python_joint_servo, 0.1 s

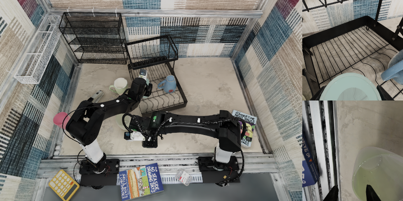R joints 75 102 83 -60 -2 -15, 93 54 110, 0 18 -98, 100 0 0, 36. L joints -35 99 56 15 -19 -7, 430 67 139, 86 -22 -46, -26 -96 -3, 64. Camera -156 28 920, 51 0 -86, -2 -100 -2
right.servo_j([1.312, 1.789, 1.441, -1.047, -0.036, -0.264])
right.gripper.move(0.036)
left.servo_j([-0.608, 1.724, 0.975, 0.270, -0.329, -0.126])
left.gripper.move(0.064)

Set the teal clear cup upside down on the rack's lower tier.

right.servo_j([1.305, 1.819, 1.354, -0.905, -0.040, -0.263])
left.servo_j([-0.603, 1.768, 0.947, 0.366, -0.326, -0.117])
left.gripper.move(0.023)
